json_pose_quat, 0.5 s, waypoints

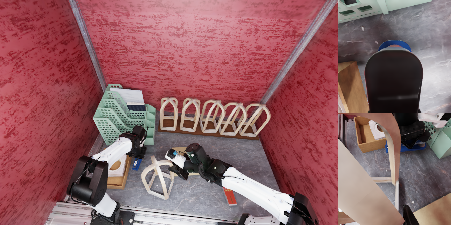R 211 44 186, 18 75 -64, 97 -26 -2, 21. L 313 242 65, 19 -3 -98, -11 -99 1, 24. Camera -78 53 872, 69 4 -72, 9 -100 3
{"right": {"position": [0.211, 0.044, 0.186], "rotation": [0.269, -0.720, -0.547, -0.331], "gripper": 0.021}, "left": {"position": [0.313, 0.242, 0.065], "rotation": [0.011, 0.994, -0.055, 0.096], "gripper": 0.024}}

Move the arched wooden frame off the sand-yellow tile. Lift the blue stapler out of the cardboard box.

{"right": {"position": [0.184, 0.096, 0.191], "rotation": [0.326, -0.628, -0.624, -0.330], "gripper": 0.000}, "left": {"position": [0.328, 0.238, 0.040], "rotation": [0.013, 0.990, -0.062, 0.128], "gripper": 0.000}}
